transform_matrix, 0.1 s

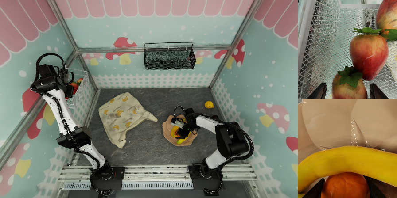R 241 -172 32, -4 44 -90, 81 -52 -29, 58. L 366 538 375, 52 39 -76, 11 -91 -39, 62. Camera -128 43 903, 63 0 -77, -1 -100 -1
right matrix: 0.592 0.805 -0.041 0.241 0.734 -0.517 0.439 -0.172 0.332 -0.290 -0.897 0.032; gripper: 0.058
left matrix: 0.849 0.107 0.518 0.366 -0.122 -0.913 0.389 0.538 0.514 -0.393 -0.762 0.375; gripper: 0.062

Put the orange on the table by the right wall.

right matrix: 0.583 0.811 -0.044 0.247 0.740 -0.507 0.442 -0.178 0.336 -0.290 -0.896 0.076; gripper: 0.051
left matrix: 0.842 0.103 0.529 0.366 -0.125 -0.918 0.377 0.535 0.525 -0.383 -0.760 0.379; gripper: 0.063
